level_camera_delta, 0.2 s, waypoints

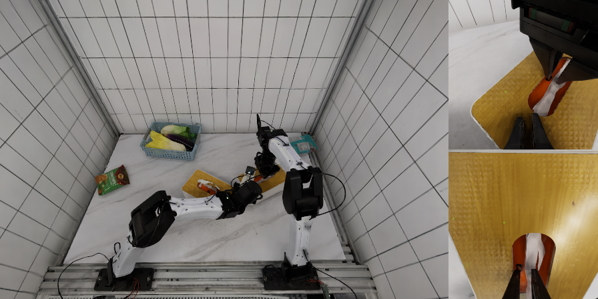R 176 782 518, 0 100 -1, 47 -1 -88, 14. L 109 777 469, 35 49 80, 92 -3 -39, 5. Camera 885, 0 76 65, 100 0 0

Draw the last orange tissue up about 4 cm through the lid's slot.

R500500498499500500499 L492511494495502507499
